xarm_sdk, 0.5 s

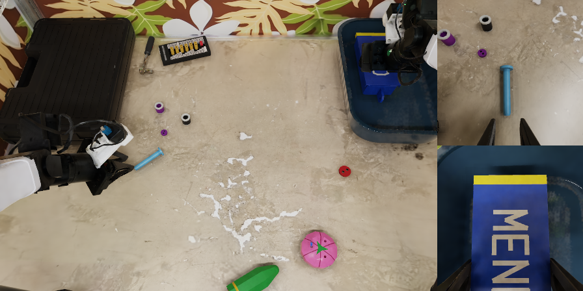R 597 -330 65, 52 -1 -86, -2 -100 0, 81. L 322 264 49, 42 -56 -71, -80 -61 0, 26. Camera 18 24 703, 47 5 -88, 3 -100 -4
right.set_servo_cartesian([597.0, -329.9, 65.1, 180.0, -31.1, -0.9])
right.set_gripper_position(740)
left.set_servo_cartesian([322.0, 263.7, 49.2, 179.7, -44.4, -52.5])
left.set_gripper_position(243)

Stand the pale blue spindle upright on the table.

right.set_servo_cartesian([595.1, -330.1, 47.1, 179.9, -29.8, -0.8])
right.set_gripper_position(840)
left.set_servo_cartesian([322.1, 263.6, 49.3, 179.8, -44.5, -52.6])
